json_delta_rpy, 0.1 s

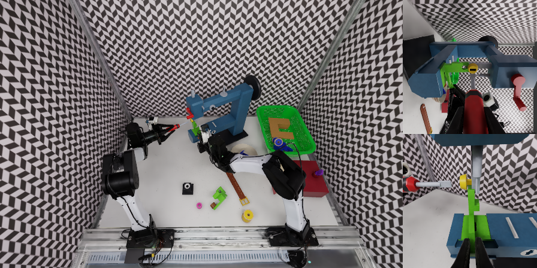R 443 84 175, 86 46 -22, 47 -88 1, 9. L 450 225 225, 45 -89 0, 0 0 100, 22. Camera -120 72 884, 63 1 -78, -1 -100 -2

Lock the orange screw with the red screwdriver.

{"right": {"position": {"x": 0.5, "y": 0.1, "z": 0.7}, "rotation": {"roll": 0.1, "pitch": -0.3, "yaw": -0.1}, "grip": 0.00}, "left": {"grip": 0.00}}
